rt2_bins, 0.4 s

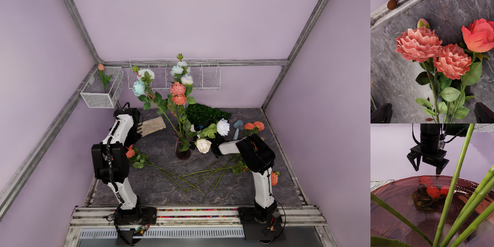R 347 73 168, -4 100 0, 100 4 -2, 67. L 311 375 144, -14 34 -93, 90 -36 -26, 87. Camera -120 59 880, 63 0 -78, -1 -100 0

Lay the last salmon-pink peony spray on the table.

0 128 128 128 128 128 128 83 135 92 164 149 67 62 15
